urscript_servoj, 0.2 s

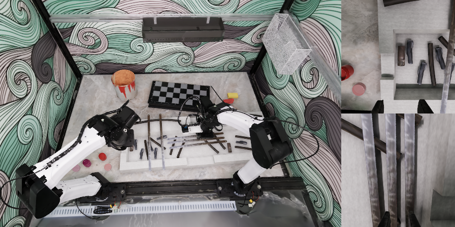R joints 26 92 55 -46 -12 -68, 250 -143 60, 4 25 -97, 100 7 6, 18. L joints -38 65 55 -69 -11 -40, 183 198 156, 28 1 -96, 4 -100 0, 36. Camera -180 21 918, 55 -3 -83, -4 -100 1
servoj([0.4523, 1.6034, 0.9652, -0.7949, -0.2117, -1.1793]) # right
rq_move(205) # right
servoj([-0.6643, 1.1287, 0.9684, -1.2004, -0.1876, -0.7037]) # left
rq_move(157) # left

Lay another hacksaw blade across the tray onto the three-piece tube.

servoj([0.4629, 1.6261, 0.9323, -0.7391, -0.2395, -1.1645]) # right
rq_move(207) # right
